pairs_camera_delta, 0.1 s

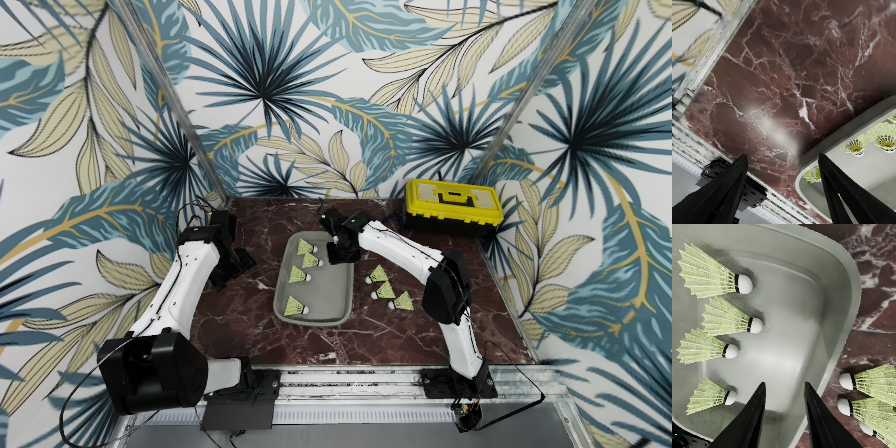R 10 126 782, -16 48 86, 98 -5 21, 40. L -299 158 685, -13 52 84, 71 -55 45, 74. Camera 798, 2 -62 -78

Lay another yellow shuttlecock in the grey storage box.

R: position x=+27 y=+1 z=-9 rotation rx=-1.4 ry=+10.8 rz=+11.7 grip=-1 | L: position x=+0 y=+0 z=+0 rotation rx=-0.1 ry=+0.0 rz=-0.1 grip=+1
